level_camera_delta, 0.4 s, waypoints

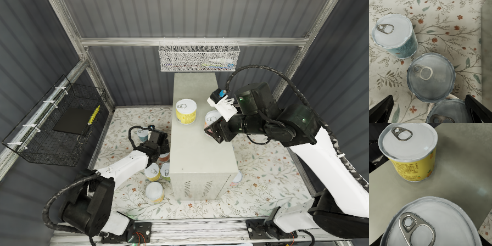R 102 413 332, -52 67 53, 71 0 70, 74. L -159 712 426, -14 74 66, 98 1 19, 91. Camera 794, 0 77 63, 100 1 0

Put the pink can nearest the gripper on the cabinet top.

R502501499500501499518 L500500500500500499500
